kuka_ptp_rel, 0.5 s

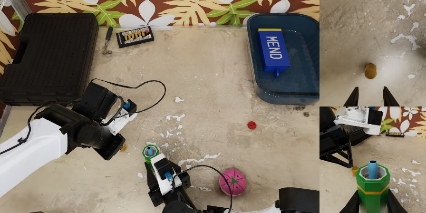R joints 80 108 32 56 48 16, 186 64 84, 83 50 -25, 51 -86 -1, 39. L joints -24 79 47 -43 4 15, 245 180 68, 19 -17 -97, -64 -77 1, 36. Camera 18 24 703, 47 5 -88, 3 -100 -4

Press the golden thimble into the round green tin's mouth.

R: GRIP(27.7)
L: PTP_REL {A1 -0.31, A2 3.82, A3 -2.65, A4 6.56, A5 -0.07, A6 0.56}
L: GRIP(37.2)
